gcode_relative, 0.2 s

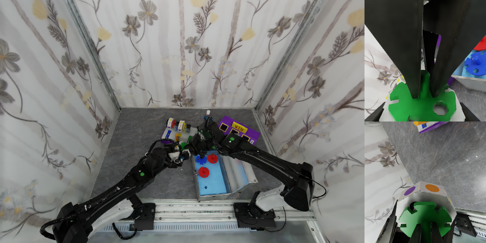R 235 43 251, 25 70 -67, -46 -52 -72, 12. L 239 76 230, 70 -63 -35, -66 -37 -65, 75. Camera -127 73 901, 63 -1 -77, -1 -100 1

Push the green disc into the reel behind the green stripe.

T1 G91 G1 X-0.6 Y0.5 Z0.2 A0.0 B0.0 C0.0 S0.0
T2 G91 G1 X0.0 Y-0.4 Z1.2 A0.0 B0.0 C0.0 S34.1
